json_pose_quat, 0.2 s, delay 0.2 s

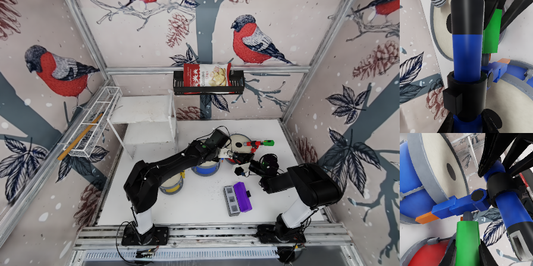R 344 -130 140, 64 76 -12, 36 -16 92, 24. L 356 -37 191, 61 -30 -73, -70 23 -68, 28. Camera -124 59 879, 65 -1 -76, -1 -100 0
{"right": {"position": [0.344, -0.130, 0.140], "rotation": [0.103, 0.388, 0.641, 0.654], "gripper": 0.024}, "left": {"position": [0.356, -0.037, 0.191], "rotation": [0.178, -0.534, 0.763, -0.319], "gripper": 0.028}}

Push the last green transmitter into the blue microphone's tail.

{"right": {"position": [0.343, -0.128, 0.141], "rotation": [0.098, 0.381, 0.643, 0.657], "gripper": 0.000}, "left": {"position": [0.366, -0.050, 0.188], "rotation": [0.215, -0.537, 0.738, -0.347], "gripper": 0.000}}
